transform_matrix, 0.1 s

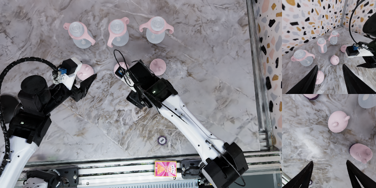R 325 -58 106, 17 21 -96, 79 -61 1, 80. L 378 111 232, 64 -63 -44, -69 -72 4, 58. Camera 221 -45 943, 10 -2 -99, -6 -100 1
right matrix: 0.586 0.791 0.173 0.325 0.763 -0.611 0.210 -0.058 0.272 0.009 -0.962 0.106; gripper: 0.080
left matrix: 0.341 -0.692 0.636 0.378 -0.280 -0.721 -0.634 0.111 0.897 0.038 -0.440 0.232; gripper: 0.058

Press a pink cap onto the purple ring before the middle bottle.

right matrix: 0.588 0.791 0.168 0.324 0.763 -0.611 0.212 -0.061 0.270 0.004 -0.963 0.100
left matrix: 0.340 -0.692 0.636 0.378 -0.279 -0.721 -0.635 0.111 0.898 0.038 -0.439 0.233
